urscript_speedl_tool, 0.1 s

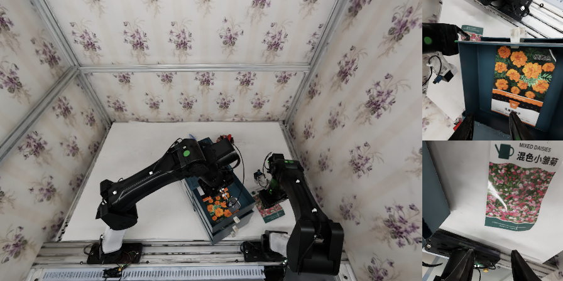R 245 762 301, 0 100 -10, 90 5 44, 40. L 48 593 290, 39 92 8, -79 38 -48, 36. Camera 866, 0 76 65, 100 0 0

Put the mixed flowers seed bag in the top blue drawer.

speedl(in_tool([-0.017, 0.008, 0.018, -0.01, -0.03, 0.06]), a=5) # right
rq_move(138) # right
speedl(in_tool([-0.007, -0.002, -0.002, 0.02, 0.05, 0.00]), a=5) # left
rq_move(149) # left
